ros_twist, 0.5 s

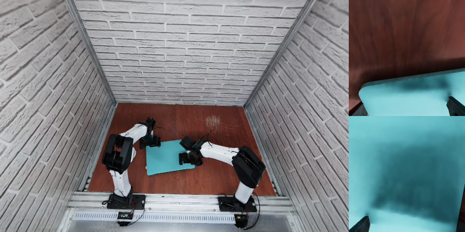R 222 -39 21, 0 17 -98, 8 -98 -17, 92. L 325 201 24, -1 -13 -99, 12 -98 13, 92. Camera -99 65 918, 62 -1 -79, 2 -100 3

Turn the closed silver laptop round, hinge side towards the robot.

right_twist: {linear: {x: 0.000, y: -0.050, z: 0.007}, angular: {x: 0.01, y: 0.01, z: 0.06}}
right_gripper: {position: 0.092}
left_twist: {linear: {x: -0.010, y: 0.050, z: 0.006}, angular: {x: -0.01, y: 0.01, z: 0.05}}
left_gripper: {position: 0.091}
